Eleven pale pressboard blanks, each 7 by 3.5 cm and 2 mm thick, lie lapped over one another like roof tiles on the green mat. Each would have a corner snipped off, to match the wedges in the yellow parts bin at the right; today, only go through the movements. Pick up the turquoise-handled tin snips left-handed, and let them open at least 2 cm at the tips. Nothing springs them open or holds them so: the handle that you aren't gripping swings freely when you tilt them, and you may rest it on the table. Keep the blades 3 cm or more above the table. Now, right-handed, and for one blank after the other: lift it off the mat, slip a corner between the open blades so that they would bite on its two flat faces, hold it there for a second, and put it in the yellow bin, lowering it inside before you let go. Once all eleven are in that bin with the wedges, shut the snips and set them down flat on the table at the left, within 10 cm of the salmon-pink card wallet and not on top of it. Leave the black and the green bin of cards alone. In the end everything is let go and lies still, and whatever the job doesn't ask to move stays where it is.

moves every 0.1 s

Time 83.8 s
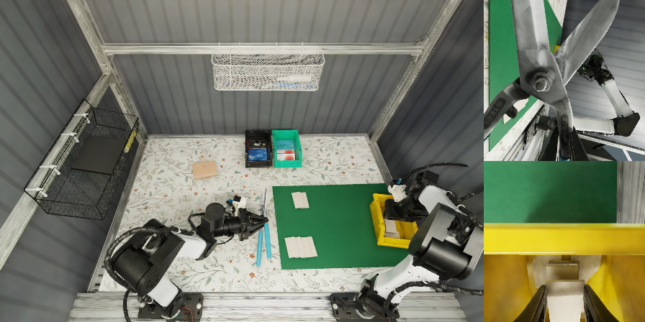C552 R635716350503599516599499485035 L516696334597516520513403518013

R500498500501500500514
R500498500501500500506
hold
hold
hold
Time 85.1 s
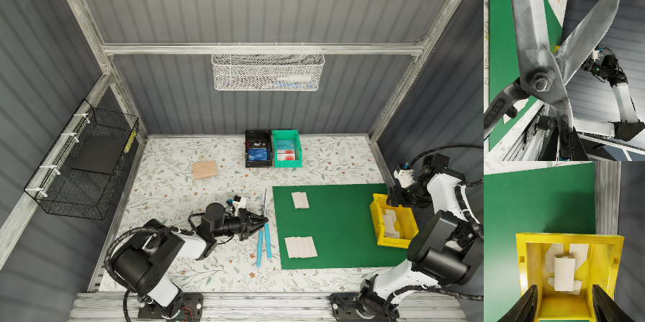C552 R631697355505598520599496491053 L516696334597516520513403518013

R429495509488496499500
R430507511488499499500
R438512515490503497500
R442517519492505496500
R442523522492505495500
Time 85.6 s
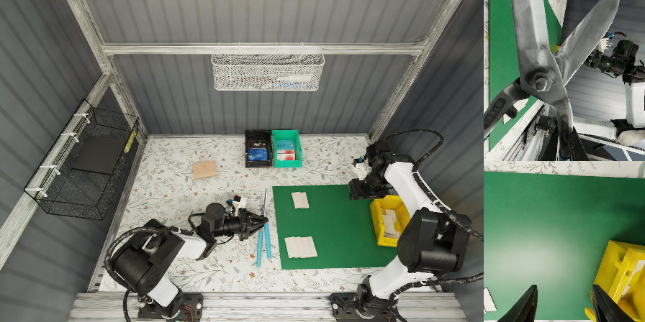C552 R599699361503599510600496503053 L516696334597516520513403518013

R442526524493505495500
R443526526494504495500
R443525527495504495500
R442525527496504494500
R441526526496503494500
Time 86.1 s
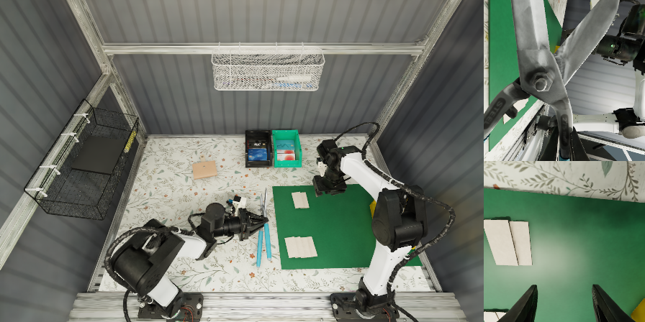C552 R572708371506600504599494508053 L516696334597516520513403518013

R448525522496503494500
R456524518495504494500
R469520512495504494500
R477517509495504494500
R487514504496503494500
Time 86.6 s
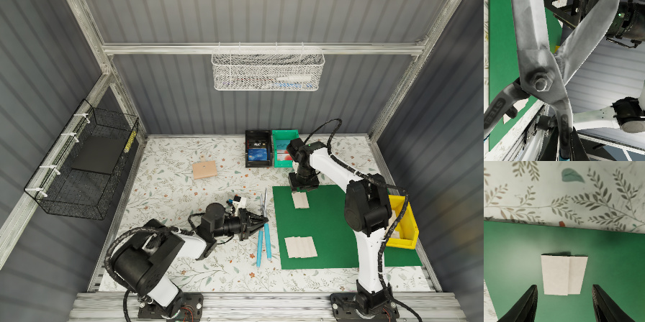C552 R553714378507600502599493510053 L516696334597516520513403518013

R492513502496503494500
R498512499496503494500
R501511499497503494500
R503510499497502494500
R504510499497502495500
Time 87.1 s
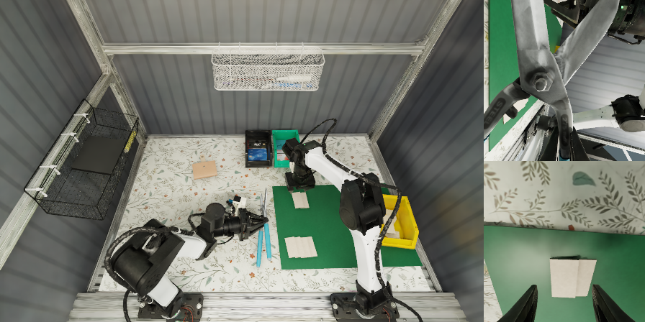C552 R551715379508600500599492509053 L516696334597516520513403518013

R504510500498502495500
R503511500498502495500
R503509499498501496500
R502505499499501497500
hold
